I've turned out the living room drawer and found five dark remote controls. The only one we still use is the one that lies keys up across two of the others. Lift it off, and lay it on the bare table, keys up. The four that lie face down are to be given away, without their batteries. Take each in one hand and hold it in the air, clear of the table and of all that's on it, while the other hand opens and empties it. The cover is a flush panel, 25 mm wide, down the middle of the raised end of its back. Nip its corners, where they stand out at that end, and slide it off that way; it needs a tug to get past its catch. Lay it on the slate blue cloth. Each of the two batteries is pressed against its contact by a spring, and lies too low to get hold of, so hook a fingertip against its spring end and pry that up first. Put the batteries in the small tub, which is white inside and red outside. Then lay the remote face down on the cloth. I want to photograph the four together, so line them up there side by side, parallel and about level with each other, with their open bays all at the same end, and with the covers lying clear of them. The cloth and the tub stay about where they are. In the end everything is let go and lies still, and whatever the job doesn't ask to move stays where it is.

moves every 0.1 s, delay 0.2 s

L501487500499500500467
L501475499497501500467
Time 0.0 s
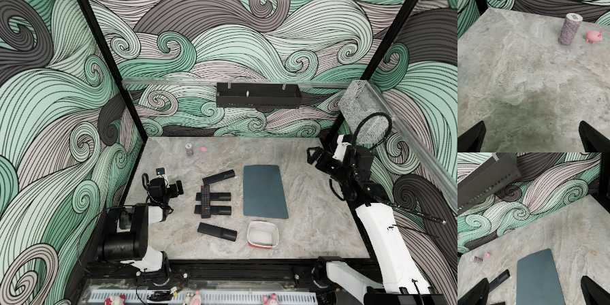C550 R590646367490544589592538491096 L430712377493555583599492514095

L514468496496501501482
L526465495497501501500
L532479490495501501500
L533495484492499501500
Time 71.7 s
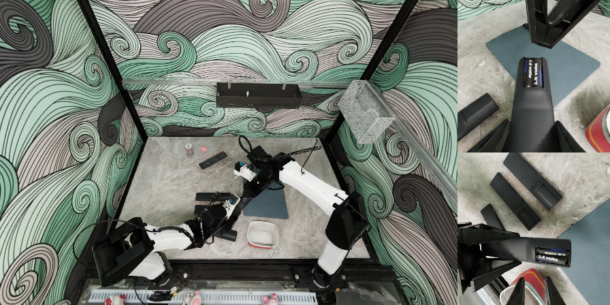C550 R525688350461592498561527574022 L510706342559552562572500431044

R481482490499496510500
R486485493499497509500 L501498500
R491489496499498507500 L501499500
R495491499500499505500
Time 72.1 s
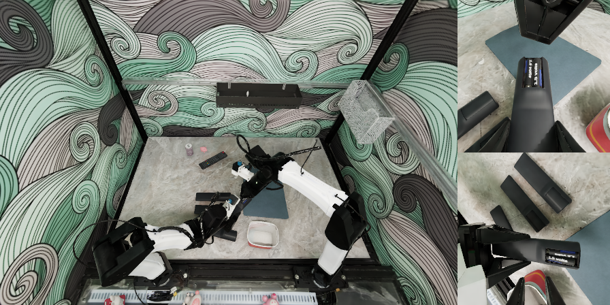C550 R521686348456590495557532576022 L510706341559553561572500430044

R497492500501500503500
R499494501
R501496501
R501497501
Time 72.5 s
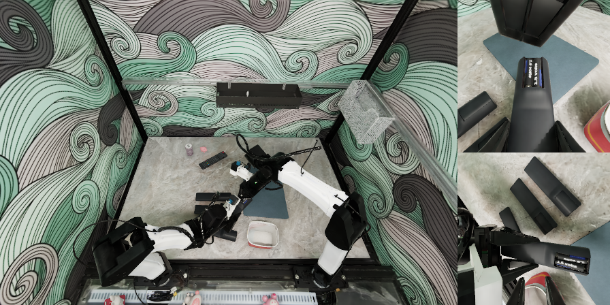C550 R520684347452588494555535576022 L511707341560553560571499430044

hold
hold
hold
hold
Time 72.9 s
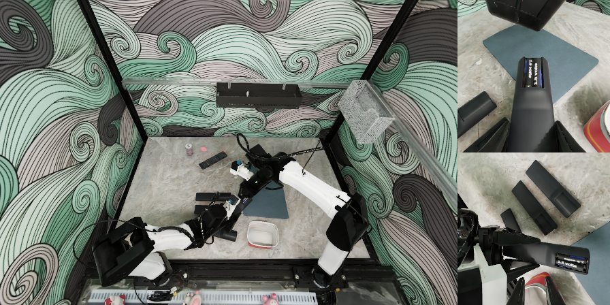C550 R520683347452587495555535576022 L511706341560553560571499430044

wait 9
R505506503501504494505
R509510506501509488505
R512514508500513483500
R513518508499514480500
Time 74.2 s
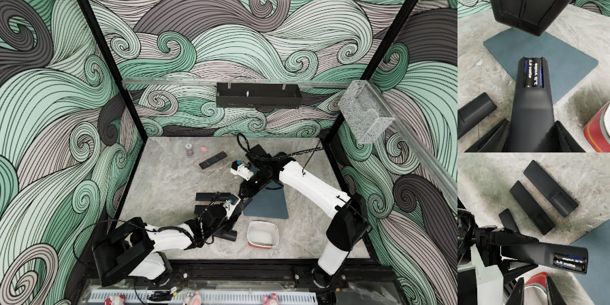C550 R521684349455589498559532574026 L511706341560552560571499430044

R516525507496515478500
R519530506494516476500
R520528504493516476500
R518524503494515479500
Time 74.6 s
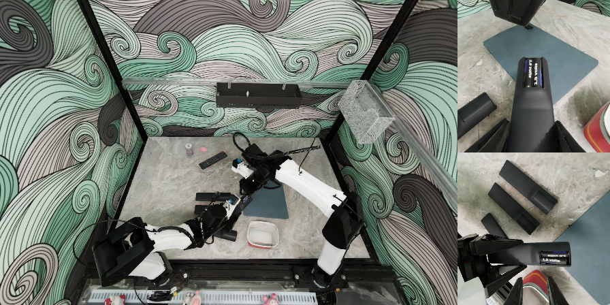C550 R524685352470595504573520566026 L511706341560552560571499430044

R516520500494512481500
R514517497494508486500
R512516497494507487500
R512517496494507487500
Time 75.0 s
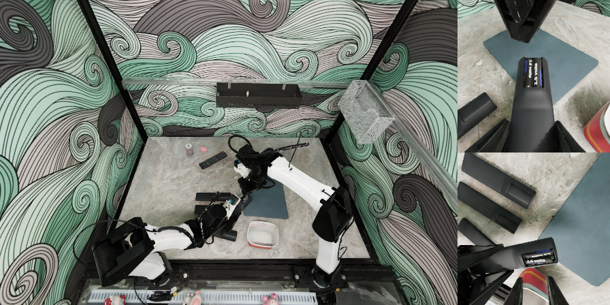C550 R526688353484599504582511556026 L511706341560552560571499430044

R512517498494507487500
R512518498493507486500
R511517496493506488500
R509515495493527491500
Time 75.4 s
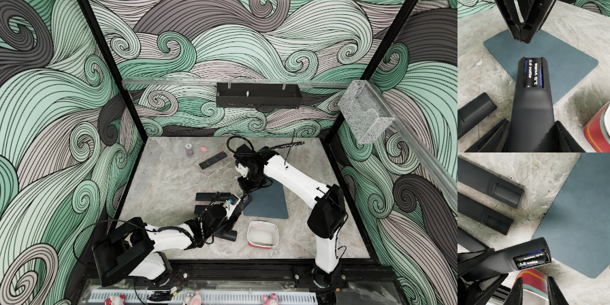C550 R528690355491600503587506550026 L511706341560552560571499430044

R509513493493548493500
R507511494494566495500
R506511494494575495500
R506511494494579496500
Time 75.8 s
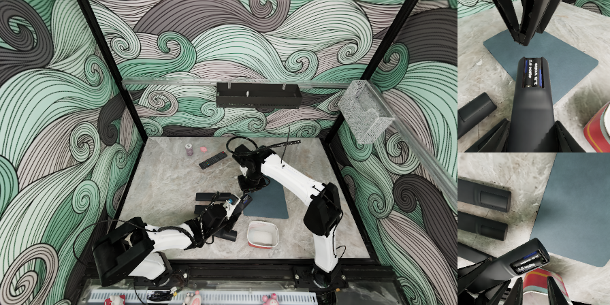C550 R528690353494600502598505517026 L511706341560552560571499430044

R506510494494582496500
R506511494495560495500
R506511495495537495500
R506510495496519495500
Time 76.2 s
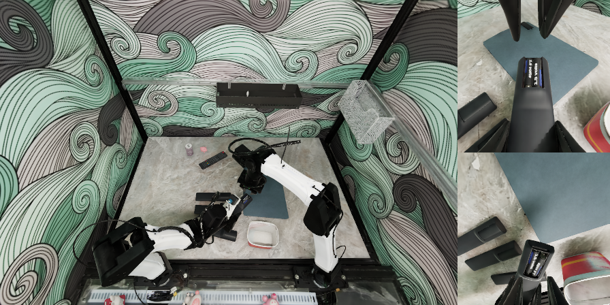C550 R527690351494600502585506447026 L511706341560552560571499430044

R506511494496509494500
R506511495496505494500
R506511494496502494500
R505510495497500495500
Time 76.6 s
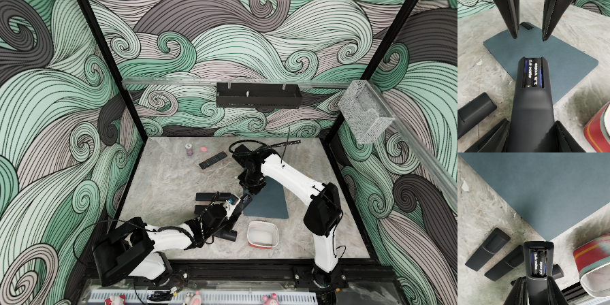C550 R526691351495600502575506434026 L511706341560552560571499430044

R504507496498499496500
R503504497499499497500
R503503498
R502503498
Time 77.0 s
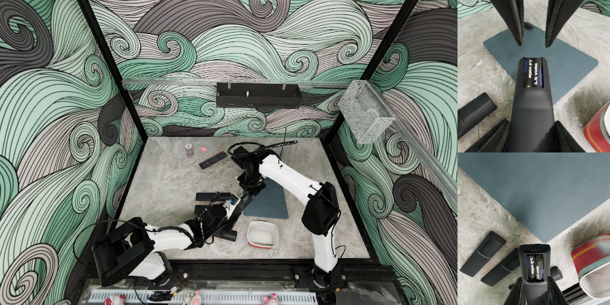C550 R527692350498600501575502434026 L511706341560552560571499430044

R501502499
hold
hold
R501504497499500500489
R501506496499500500489
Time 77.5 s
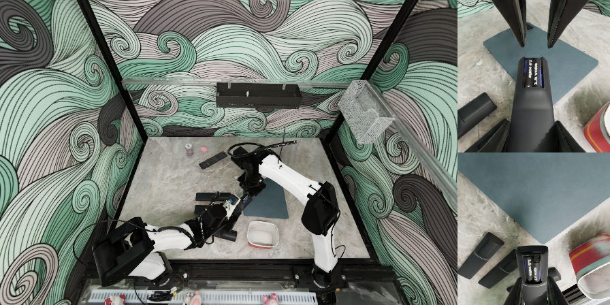C550 R527693350499600500575500434026 L511706341560552560571499430044

R500510497500500501493
R498508500
R496506503503500503500
R494499505504500504500
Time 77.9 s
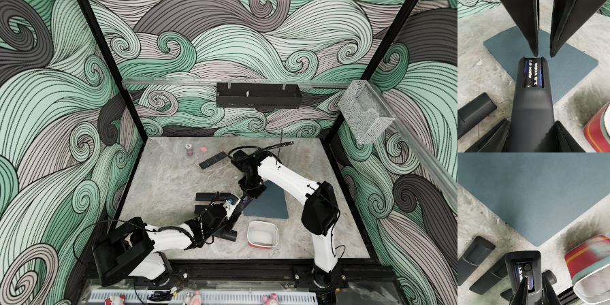C550 R529697348503600496575495434016 L511706341560552560571499430044

R493498506504500504500
R494500505504500504500 L501498500
R495502505503500504500 L501498500
R496503505503500504500 L502497500
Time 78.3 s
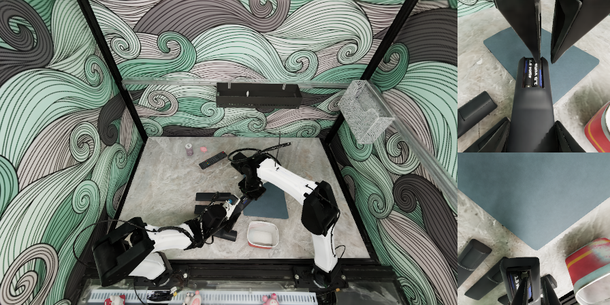C550 R529699348503600497575496434016 L510707341560553560571499430044

R496500505503500504500 L503495501
R496498505503500504500 L503495501
R496495505503500504500 L503494501
R496494505503501503500 L503494501
